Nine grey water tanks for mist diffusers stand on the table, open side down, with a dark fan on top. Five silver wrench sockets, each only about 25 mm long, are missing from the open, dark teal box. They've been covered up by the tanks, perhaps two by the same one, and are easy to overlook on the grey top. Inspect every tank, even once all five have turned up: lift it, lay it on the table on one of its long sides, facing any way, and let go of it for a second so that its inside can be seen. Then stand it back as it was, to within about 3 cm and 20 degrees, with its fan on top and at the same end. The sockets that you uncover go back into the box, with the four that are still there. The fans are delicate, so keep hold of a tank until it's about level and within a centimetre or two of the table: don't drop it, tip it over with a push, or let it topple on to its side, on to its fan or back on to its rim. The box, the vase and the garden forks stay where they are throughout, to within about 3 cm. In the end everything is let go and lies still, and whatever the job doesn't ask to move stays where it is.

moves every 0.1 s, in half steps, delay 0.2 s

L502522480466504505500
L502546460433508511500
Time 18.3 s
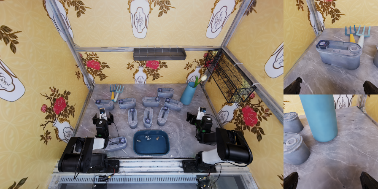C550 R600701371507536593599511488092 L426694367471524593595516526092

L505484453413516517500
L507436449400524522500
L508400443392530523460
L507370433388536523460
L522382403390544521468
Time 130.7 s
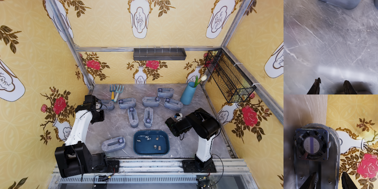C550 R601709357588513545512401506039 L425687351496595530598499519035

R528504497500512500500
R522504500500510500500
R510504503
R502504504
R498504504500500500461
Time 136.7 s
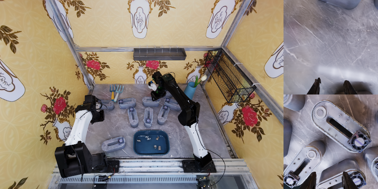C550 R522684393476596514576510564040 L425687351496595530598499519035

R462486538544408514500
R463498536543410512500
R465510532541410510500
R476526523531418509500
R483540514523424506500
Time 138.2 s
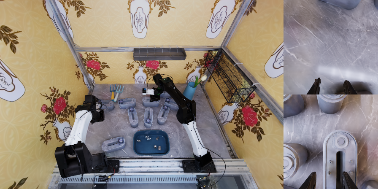C550 R516697401457590509504492600040 L425687351496595530598499519035

R496490496
R496490496
R498492498
R500492498
R500494500
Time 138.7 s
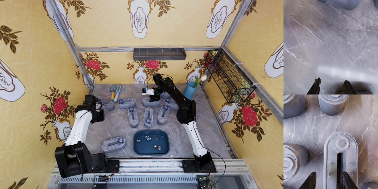C550 R516696400455589508502492600040 L425687351496595530598499519035

R500494500
R500494500
R500496500
hold
hold
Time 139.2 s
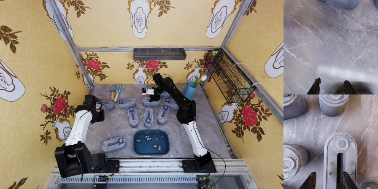C550 R516696400455589508502492600040 L425687351496595530598499519035

R497520510500502500500
R492540523502506500500
R488554521
R488570517498504498500
R489578509494504497500
R487574507496502496500
R488568499494502497500
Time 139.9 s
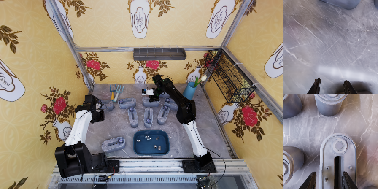C550 R515701402454588509503491600040 L425687351496595530598499519035

R487562495493502495500
R487550495494502497500
R490542497496502496500
R494536499
R496532498
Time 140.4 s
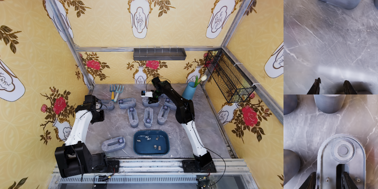C550 R514706402455589508503493600040 L425687351496595530598499519035

R496532498
R496532498
R498528498
R498520500
R502510502
